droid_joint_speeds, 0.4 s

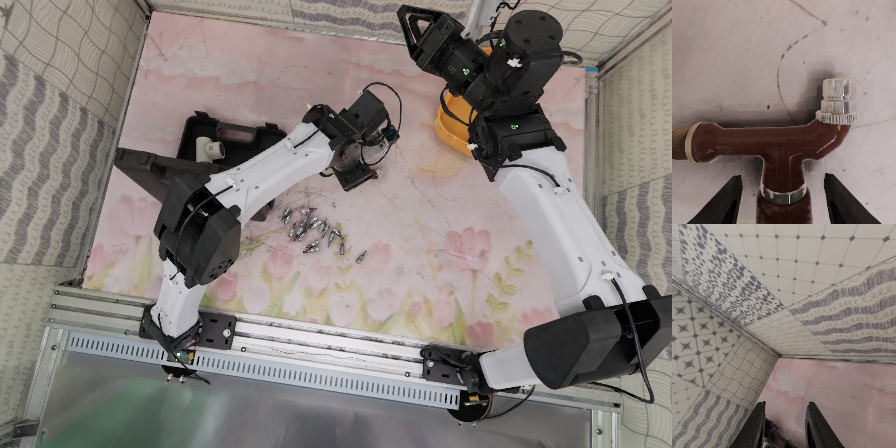R joints 19 109 93 9 -26 42, 530 -54 319, 71 69 -12, 42 -56 -72, 27. L joints -37 132 109 -55 3 17, 390 3 29, 12 -17 -98, -81 -59 1, 61. Camera 140 3 738, 17 2 -99, 14 -99 0

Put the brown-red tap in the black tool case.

[0.00, 0.00, 0.00, 0.00, 0.00, 0.00, 0.70, 0.00, 0.02, -0.03, 0.05, 0.00, 0.01, 0.40]
